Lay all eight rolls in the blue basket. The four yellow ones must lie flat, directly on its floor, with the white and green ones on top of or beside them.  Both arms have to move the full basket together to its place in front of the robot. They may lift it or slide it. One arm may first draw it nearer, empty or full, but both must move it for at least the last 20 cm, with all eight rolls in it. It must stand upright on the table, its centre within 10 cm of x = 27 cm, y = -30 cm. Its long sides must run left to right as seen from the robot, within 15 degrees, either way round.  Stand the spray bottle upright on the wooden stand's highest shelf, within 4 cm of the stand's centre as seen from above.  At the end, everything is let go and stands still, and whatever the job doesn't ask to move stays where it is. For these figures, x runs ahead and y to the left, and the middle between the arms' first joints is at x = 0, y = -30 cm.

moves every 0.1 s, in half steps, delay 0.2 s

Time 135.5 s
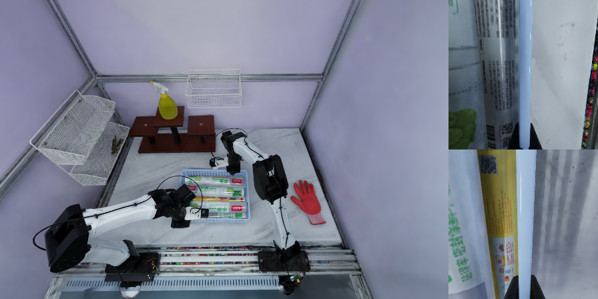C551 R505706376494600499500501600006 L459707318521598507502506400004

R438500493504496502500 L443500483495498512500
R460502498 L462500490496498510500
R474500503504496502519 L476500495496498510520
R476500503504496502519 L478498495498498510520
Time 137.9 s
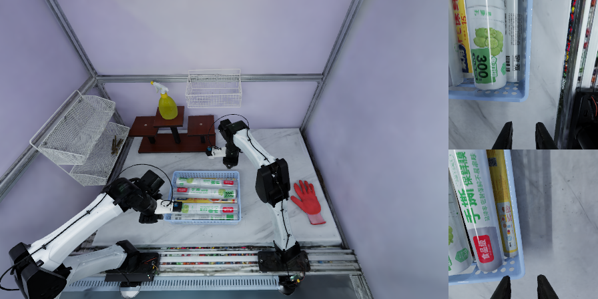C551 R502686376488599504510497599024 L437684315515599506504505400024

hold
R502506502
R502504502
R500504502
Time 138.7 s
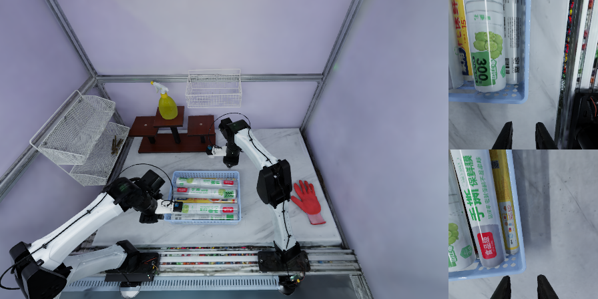C551 R502684375487599506510496599024 L437684315516599505503505400024

hold
hold
hold
hold
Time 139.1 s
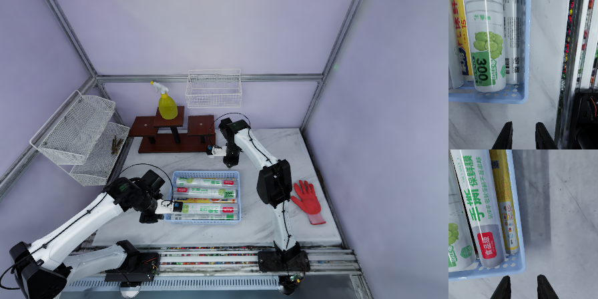C551 R502684375487599506510496599024 L437684315516599505503505400024

hold
hold
hold
hold
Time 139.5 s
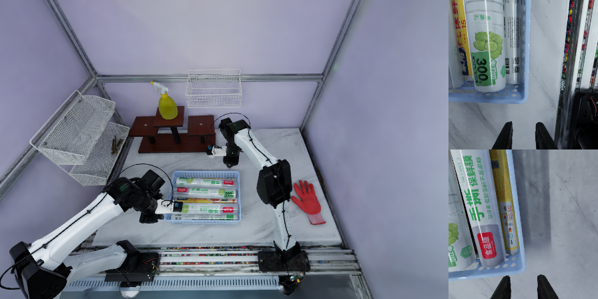C551 R502684375487599506510496599024 L437684315516599505503505400024

done
